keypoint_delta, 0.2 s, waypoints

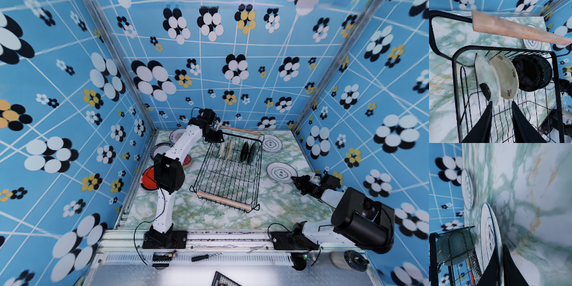R 469 755 345, -24 62 75, 33 78 -54, 6. L 34 609 519, 53 80 26, 83 -44 -35, 30. Camera 798, 0 77 64, 100 0 0

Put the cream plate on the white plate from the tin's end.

R501497506494483507491476518 L502511503505499487498506488
